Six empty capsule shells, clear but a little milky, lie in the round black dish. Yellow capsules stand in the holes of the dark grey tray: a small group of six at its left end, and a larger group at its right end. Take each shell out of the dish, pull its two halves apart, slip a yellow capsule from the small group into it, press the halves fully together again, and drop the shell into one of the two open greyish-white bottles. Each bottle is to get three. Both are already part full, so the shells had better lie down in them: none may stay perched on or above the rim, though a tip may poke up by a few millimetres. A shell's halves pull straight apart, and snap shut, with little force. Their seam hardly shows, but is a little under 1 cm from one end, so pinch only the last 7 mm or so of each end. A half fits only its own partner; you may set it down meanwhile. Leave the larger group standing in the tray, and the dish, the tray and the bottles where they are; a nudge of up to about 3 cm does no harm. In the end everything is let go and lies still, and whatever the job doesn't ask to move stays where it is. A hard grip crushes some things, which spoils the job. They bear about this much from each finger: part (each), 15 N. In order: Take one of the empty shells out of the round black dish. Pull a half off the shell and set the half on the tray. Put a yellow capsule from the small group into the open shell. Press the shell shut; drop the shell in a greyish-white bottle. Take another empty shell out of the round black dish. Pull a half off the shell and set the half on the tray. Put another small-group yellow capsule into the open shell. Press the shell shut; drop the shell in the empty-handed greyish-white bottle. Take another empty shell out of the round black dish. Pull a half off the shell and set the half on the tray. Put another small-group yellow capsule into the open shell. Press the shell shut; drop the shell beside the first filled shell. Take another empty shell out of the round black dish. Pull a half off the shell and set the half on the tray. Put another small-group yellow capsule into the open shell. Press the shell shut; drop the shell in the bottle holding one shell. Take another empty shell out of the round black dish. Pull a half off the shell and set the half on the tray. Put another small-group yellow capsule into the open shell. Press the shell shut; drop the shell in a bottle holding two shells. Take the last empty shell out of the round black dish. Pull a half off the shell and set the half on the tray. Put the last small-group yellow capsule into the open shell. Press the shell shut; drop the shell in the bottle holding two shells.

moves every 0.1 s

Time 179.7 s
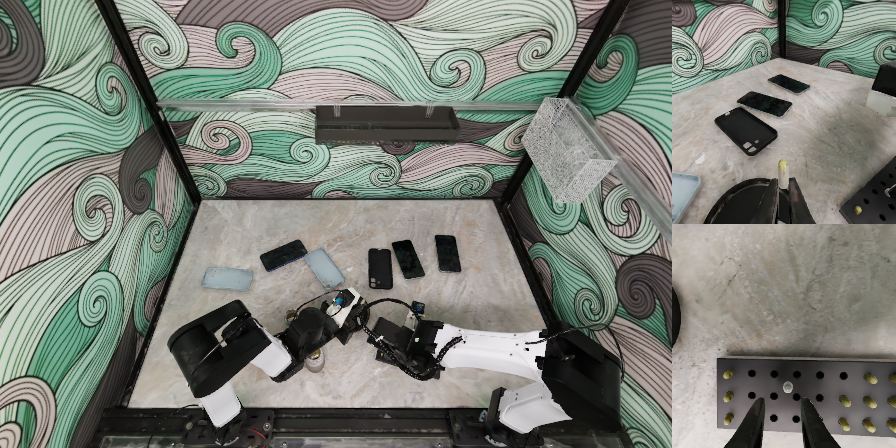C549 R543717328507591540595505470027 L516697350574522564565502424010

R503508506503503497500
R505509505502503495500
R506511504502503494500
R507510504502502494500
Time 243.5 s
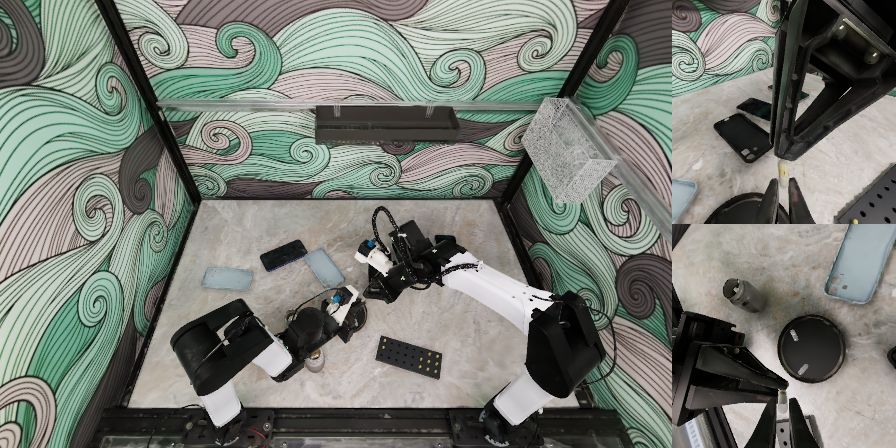C549 R518689352437578504553539575010 L516694350575517564566498425009

L501495501501500497500
L501497501
L501497501
L501497500
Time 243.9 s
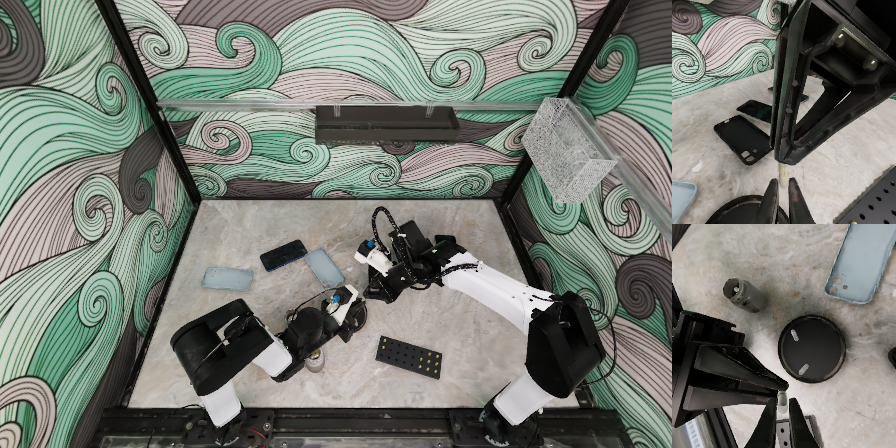C549 R518689352437578504553539575010 L516694350575516564566497425009

L501498500
hold
hold
hold
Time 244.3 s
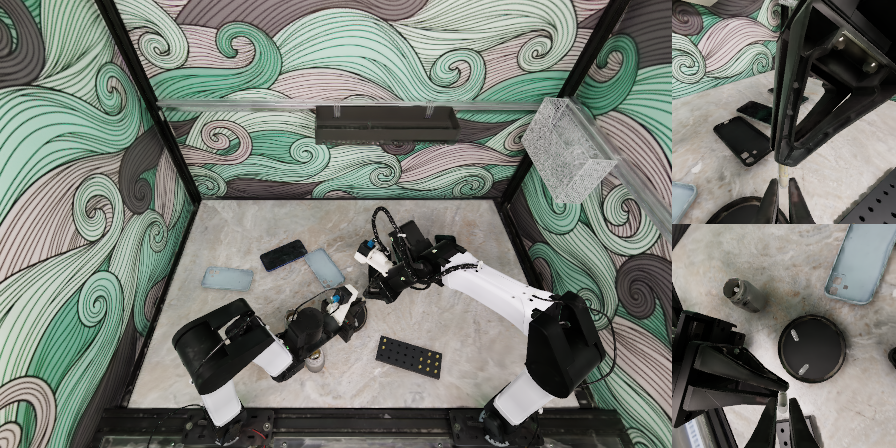C549 R518689352437578504553539575010 L516694350575515565566497425009

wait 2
L501497501
L502495502501500499500
L503493502
L503492503502500498500
L503492503
L503492503
L503492503
L503492503
L503492502
L504492502
L503492502
L503493503
L502494502
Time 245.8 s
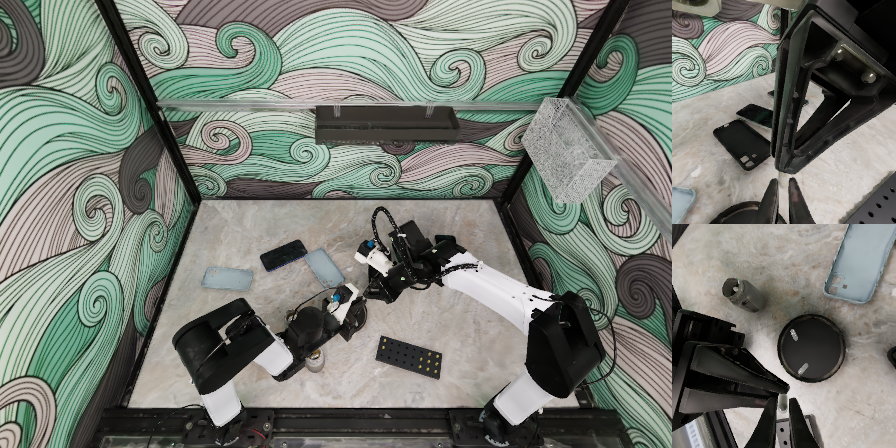C549 R519689352438578504553539575010 L517692351575514565566496425009

L501496501
L500498500
L500498500
L500498500
L500498500
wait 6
L500500500
L500502500499500501500
L500504500
L500506500498500502500
R500500500500500500520 L500506500
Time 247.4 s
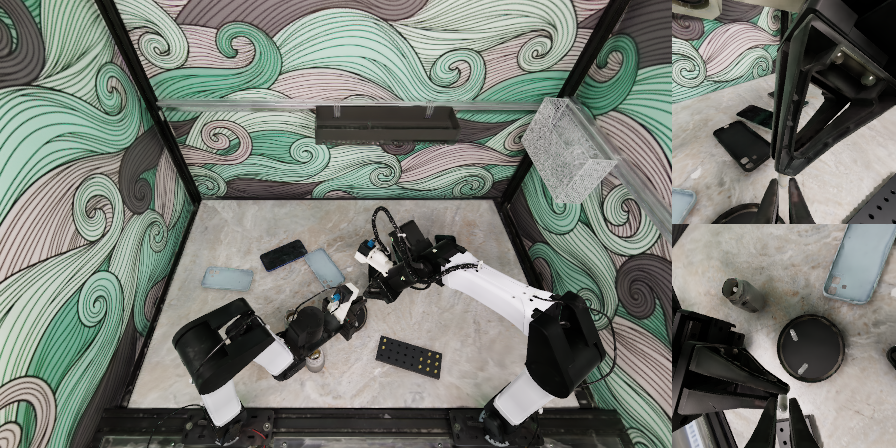C549 R519689352438578504554539575014 L517692351575513565566496425009

R500500500500500500520 L500506500
R500500500500500500512 L499508499498500503500
L498509498498500503500
L498509499498500503500
L498508499498500503500
R499498500501500501500 L498513498496500504500
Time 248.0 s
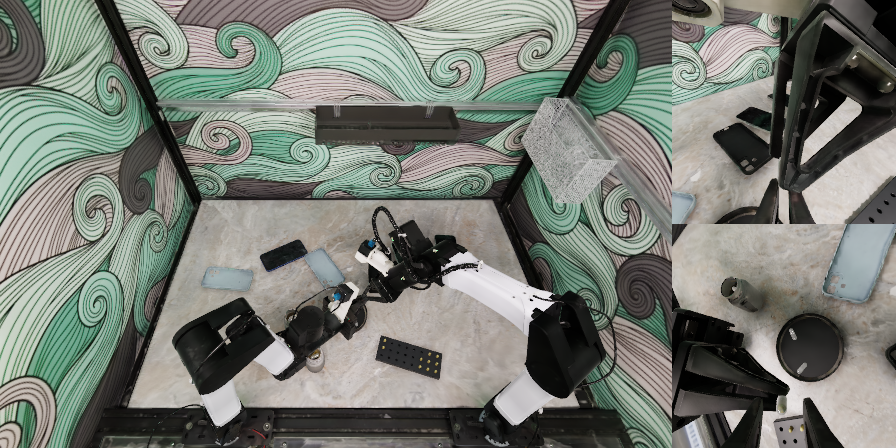C549 R519689352438578504554538575029 L517692351575513565566496425009

R499496499 L498517497495500506500
R499489499503499502500 L497519497494500507500
R500482499505499503500 L496520498494500507500
R500468497509499506500 L492515494494501507500
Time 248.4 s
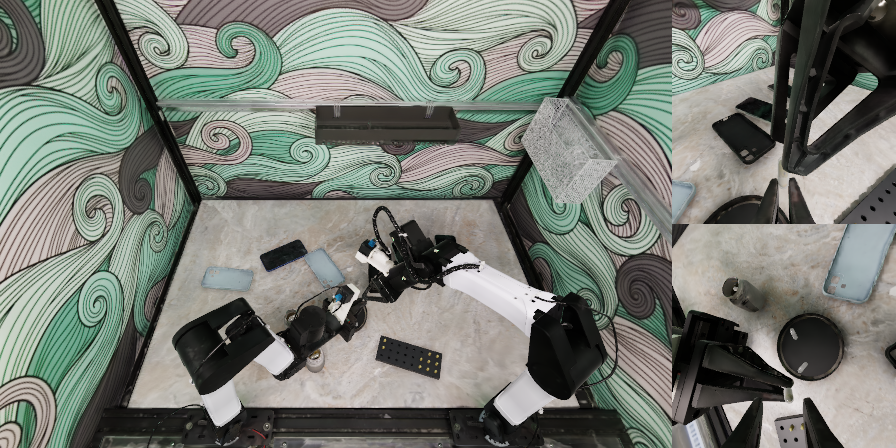C549 R519687352438578505554538575029 L517695351574519564566497425009

R501456496512499508500 L489511490494501508500
R507451500514502509500 L483508484492503511500
R513453504513504509500 L477513479489504514500
R513466506510504506500 L477521480489504515500
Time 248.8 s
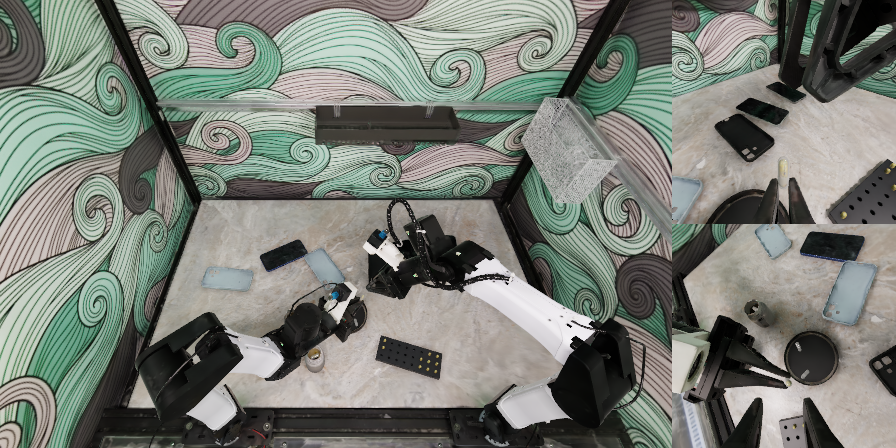C549 R520674350432572515551533580029 L515690349575521563565497424009

R521478516507508504500 L472530476486505520500
R527486523504510503500 L467537471482506524500
R527489524504510502500 L467535471483506523500
R526491522503510502500 L465535467482507525500
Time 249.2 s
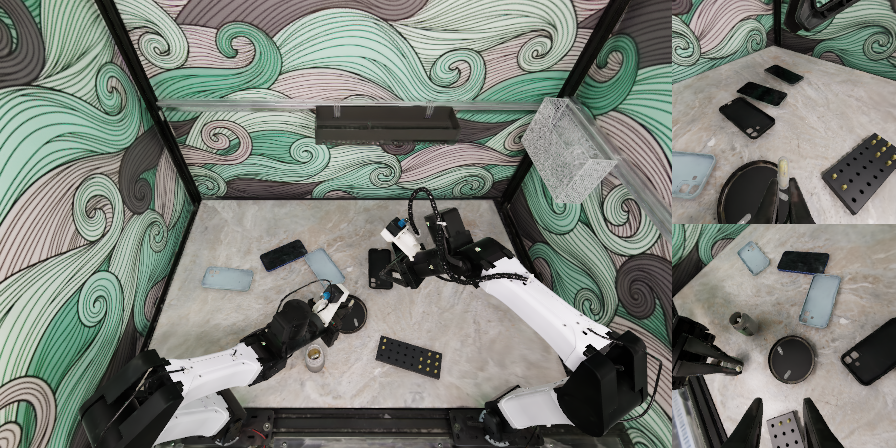C549 R528670356432569525559531575029 L508688344574532559562498422009

R523491519503509502500 L463538464480508528500
R518492515503507502500 L469533469482506524500
R514493512503505501500 L467527467483507524500
R510493509503504501500 L463529464481507526500
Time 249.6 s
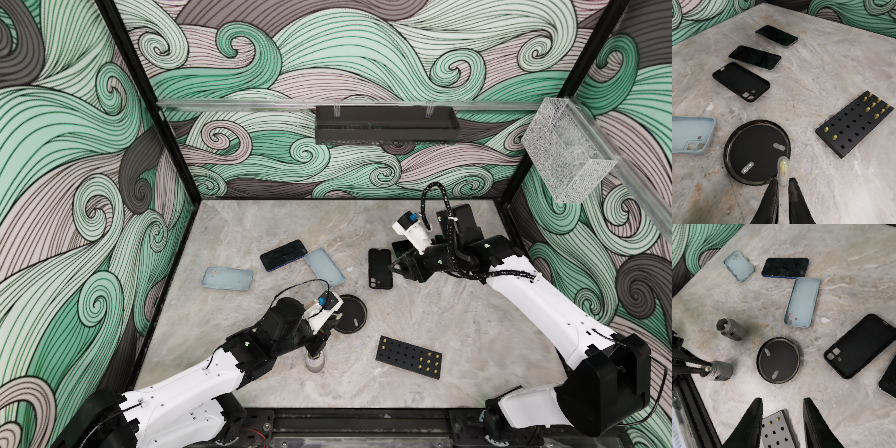C549 R534669361434569530564531570029 L500691336570551550559500419009

R508494508503503501500 L467527469483506522500
R506493507503502501500 L467525468484506522500
R503493505503501501500 L468527468484506521500
R502493504503501501500 L468524468485506521500
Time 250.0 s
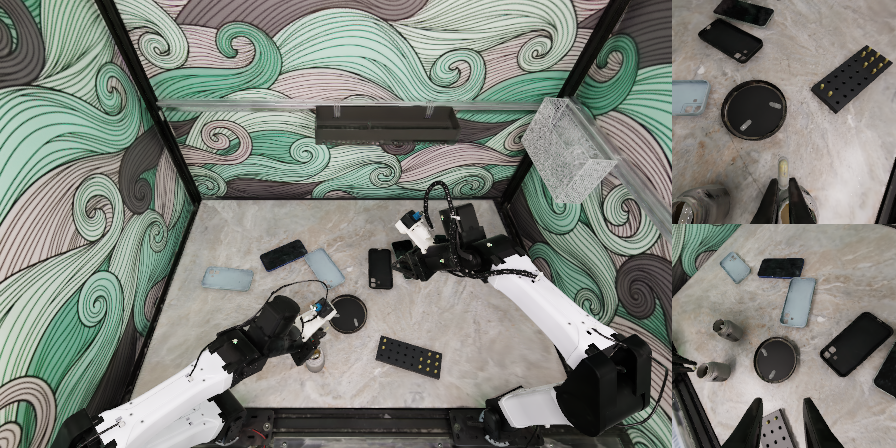C549 R536669362435569532566531569029 L491694329560570540554501416009

R501493504503501501500 L474519474488505516500
R501493504503501501500 L479521478488505517500
R501493504503501501500 L482523481488505517500
R501494504503500501500 L484523484488505517500
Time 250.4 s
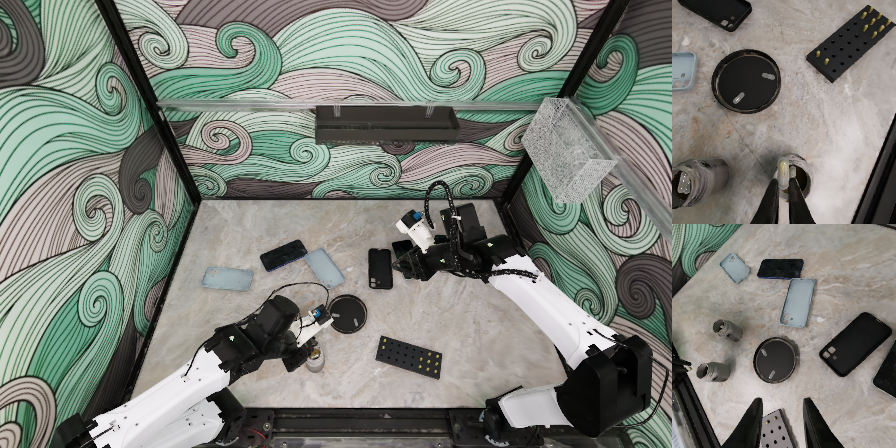C549 R536669362435569532566531569029 L487697325552579532551501414009

R500495503503500501500 L485520486490504515500
R499495503 L487520488490504517500
R499496502 L489517491490504518500
R499497502 L491518492489505520500
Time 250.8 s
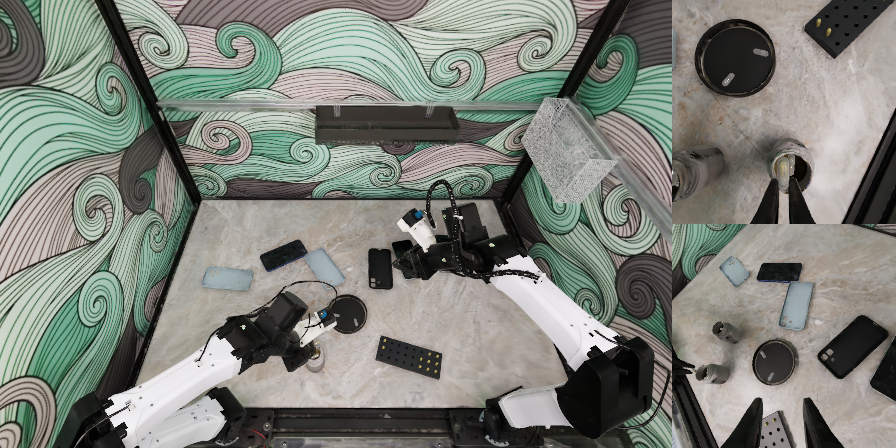C549 R537668362434568533566530569029 L486700324543587524548501412009

R499498501 L490516492491504517500
L488515490491505520500
L487514490489505524500
L488513490490504520500
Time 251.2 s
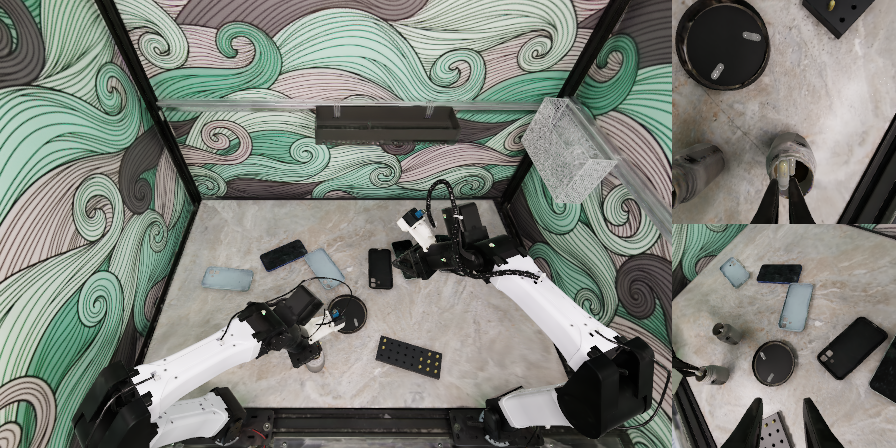C549 R537667363434567534566530569029 L487702325531594517543502410009

L485512490492502515500
L482510487494501511500
L484509488494501509500
L486508489495501508500
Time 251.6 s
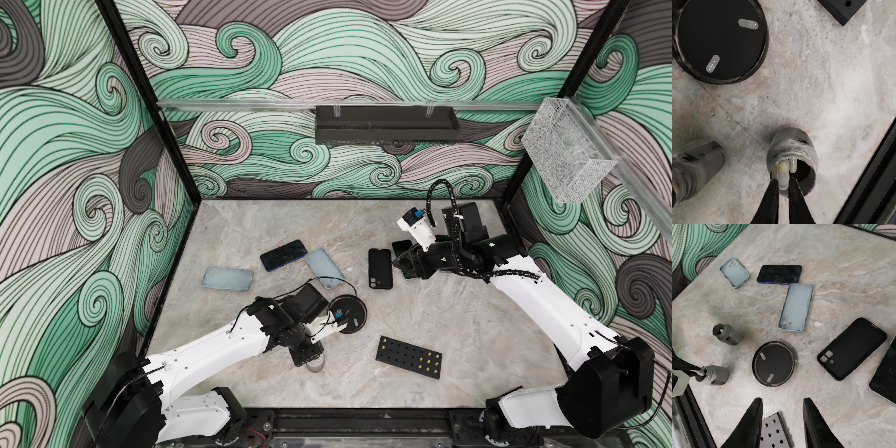C549 R537667363434567534566529569029 L486703324526595515543503410009

L487507490495501508500
L489507491496501507500
L492505493497501505500
L495503495498501503500
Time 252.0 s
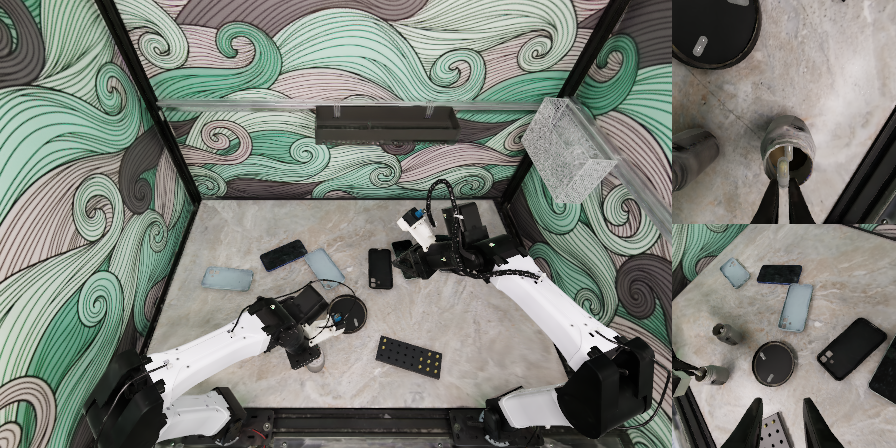C549 R537667363434567534566529569029 L484705322521597511542502409009

L497502498
hold
hold
hold
hold
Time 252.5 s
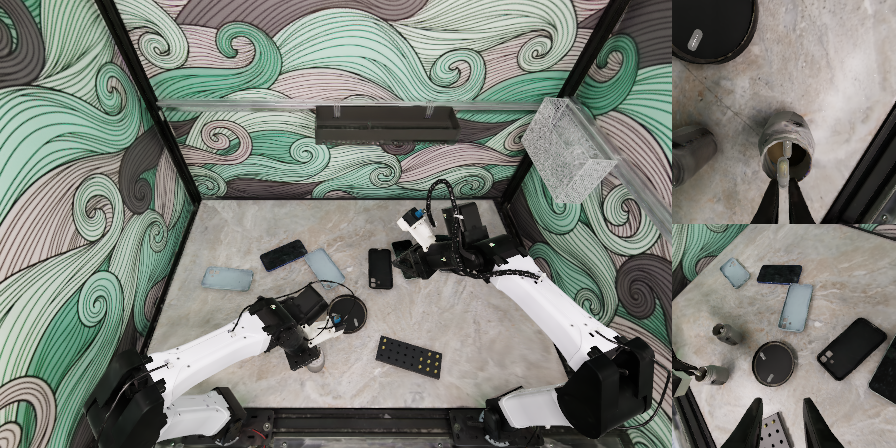C549 R537667363434567534566529569029 L483705322520597511541501409009

L501500500500499499512
L501500500500499499512
L500500501500499500507
hold
